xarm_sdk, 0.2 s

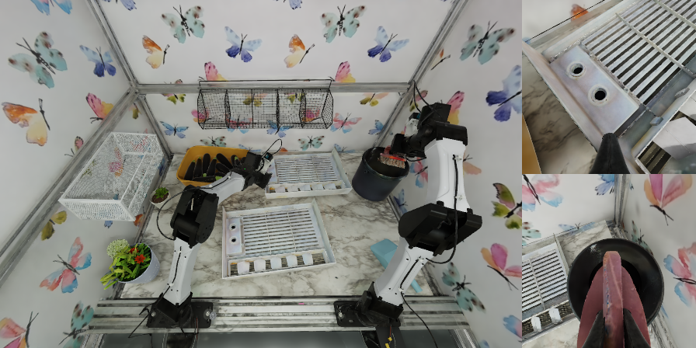R 488 -480 284, 59 -21 -78, -34 -94 0, 17. L 527 17 71, 56 -44 -71, -62 -79 0, 0. Camera -53 42 802, 63 0 -77, -1 -100 0
right.set_servo_cartesian([487.6, -479.9, 284.3, 179.9, -38.6, -19.7])
right.set_gripper_position(148)
left.set_servo_cartesian([527.4, 17.4, 71.1, 179.7, -45.1, -37.9])
left.set_gripper_position(0)

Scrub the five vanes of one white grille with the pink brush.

right.set_servo_cartesian([475.2, -439.0, 321.9, 178.9, -42.5, -17.3])
right.set_gripper_position(0)
left.set_servo_cartesian([523.6, 18.6, 65.3, 179.2, -43.5, -37.5])
